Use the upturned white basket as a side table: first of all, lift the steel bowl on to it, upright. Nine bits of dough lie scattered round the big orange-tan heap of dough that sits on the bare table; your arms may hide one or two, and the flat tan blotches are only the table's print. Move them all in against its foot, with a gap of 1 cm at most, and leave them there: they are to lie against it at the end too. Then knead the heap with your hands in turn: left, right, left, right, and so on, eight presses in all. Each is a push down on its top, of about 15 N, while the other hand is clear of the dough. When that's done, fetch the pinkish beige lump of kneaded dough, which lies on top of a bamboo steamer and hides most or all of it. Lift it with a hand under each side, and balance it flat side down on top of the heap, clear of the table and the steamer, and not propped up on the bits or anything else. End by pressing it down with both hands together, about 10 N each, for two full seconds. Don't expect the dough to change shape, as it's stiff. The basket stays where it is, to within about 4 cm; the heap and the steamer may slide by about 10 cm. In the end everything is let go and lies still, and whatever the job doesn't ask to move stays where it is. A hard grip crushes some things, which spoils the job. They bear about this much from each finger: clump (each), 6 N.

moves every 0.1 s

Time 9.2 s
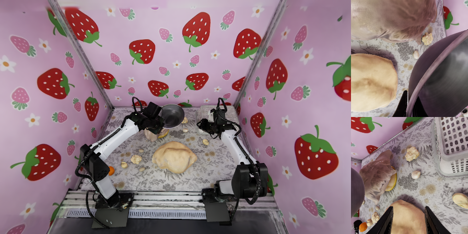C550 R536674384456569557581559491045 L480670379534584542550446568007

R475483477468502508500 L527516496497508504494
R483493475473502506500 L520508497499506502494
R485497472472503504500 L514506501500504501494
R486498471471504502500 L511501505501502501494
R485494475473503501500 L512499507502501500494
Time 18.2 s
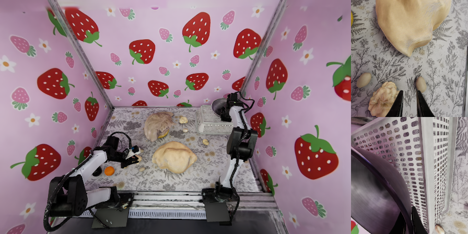C550 R583686411507588547483547414012 L436705336565575512526493404019

R504496500501501497533 L498513468502520493500
R503498499500501497524 L497514468501518493500
R502500496498501498500 L501510470498514492500
R504500495498501498500 L502507474498512493500
R505500495498501498500 L502506477497510493500
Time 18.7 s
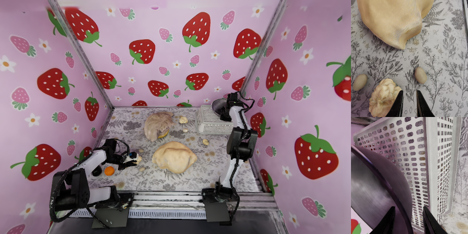C550 R583686412507587548483549414040 L432710334566575509509503400019

R504500495498501498500 L502506478496509493500
R503500495498501498500 L502507478496508493500
R503500496498501498500 L502506479496507493500
R504500496498501498500 L502506479495507493500
R504500496498501498500 L504504479494505493500
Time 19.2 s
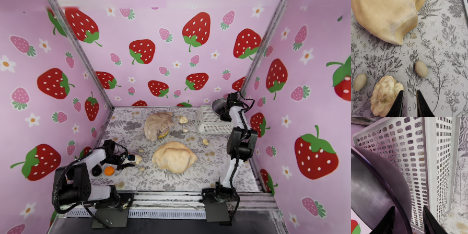C550 R583686412507588548483548414040 L430713334566574507500509400019

R503500497 L506502480492502493500
R502499498 L507499481490498493500
L507499481489498493500
R500498500 L507499481489498493500
R500498501 L508499480489498493500
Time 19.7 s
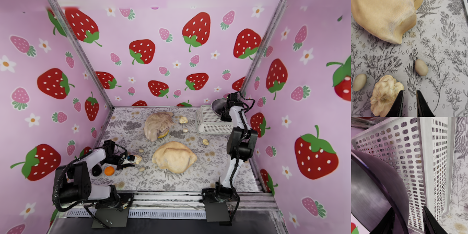C550 R584686411509588546483547413040 L429713334566574507499510401019

L508499480489498493500
L508499480489498493500
L507499482490498493500
L506498485491499494500
L505498490494499496500
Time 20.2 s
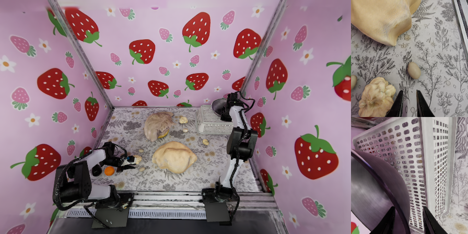C550 R584686411509588547483547414040 L431713330570572503501503400019

L504498494497500498500
L502498497
hold
hold
hold
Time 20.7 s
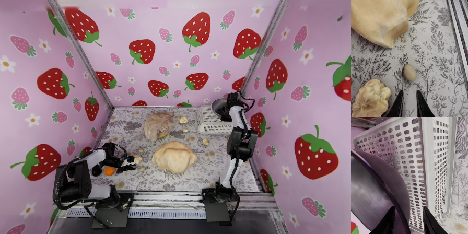C550 R584686411509588547483547414040 L431713329571570501502500400019

hold
hold
hold
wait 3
R498490494
R497481489
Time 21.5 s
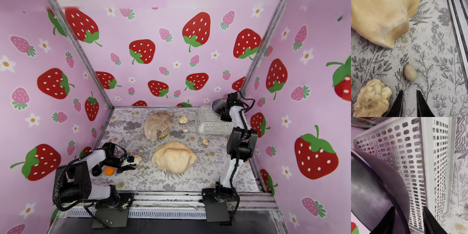C550 R584686411509588546483547413040 L431712329571571502502501400019

R496469483503500499500
R496459480508500498500
R489459482508496496500
R483469484505492494500
R473487492497486492500
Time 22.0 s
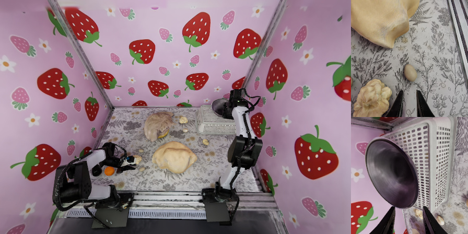C550 R581669406510582556489557418040 L431712329571571502502501400019

R466500497490482491500
R464504501488479490500
R466505504488479489500
R467515502486478489487
R467521501485478489487
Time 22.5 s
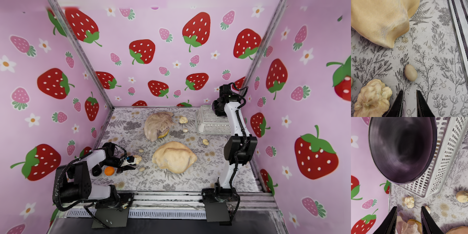C550 R566665408505585552518550415031 L431713329571571502502501400019

R467525501485478489493
R467527502486477489500
R467529502486477490500
R468531503487477490500
R468533503488476491500
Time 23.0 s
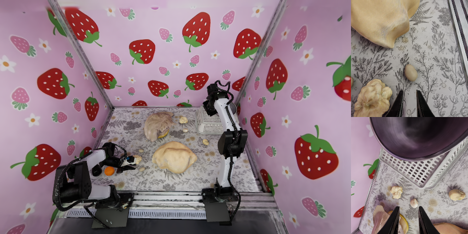C550 R552671410501591542548537420028 L431713329571571502502501400019

R468536502488476491500
R468538503489476492500
R467539504489476493500
R468541504490477494500
R468542504491477495500
